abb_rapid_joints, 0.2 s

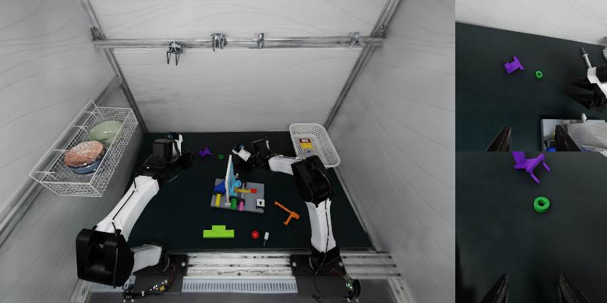R joints 25 125 81 -1 -26 -25, 470 -14 50, 40 65 -64, 86 -51 2, 46. L joints -9 72 57 -22 12 -15, 372 214 227, 75 -31 -58, -14 -94 32, 43. Camera -134 37 862, 65 1 -76, 0 -100 -1
T_ROB_R: MoveAbsJ [24.9,125.4,80.7,-1.5,-25.8,-25.1], vmax, fine, tool0;
T_ROB_R: g_MoveTo 45.8;
T_ROB_L: MoveAbsJ [-8.9,71.8,56.6,-21.9,12.0,-14.7], vmax, fine, tool0;
T_ROB_L: g_MoveTo 43.4;

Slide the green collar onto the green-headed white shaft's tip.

T_ROB_R: MoveAbsJ [26.9,136.1,86.7,17.3,-25.8,-14.5], vmax, fine, tool0;
T_ROB_R: g_MoveTo 46.4;
T_ROB_L: MoveAbsJ [-2.3,58.3,53.4,-35.6,21.7,-23.0], vmax, fine, tool0;
T_ROB_L: g_MoveTo 43.8;
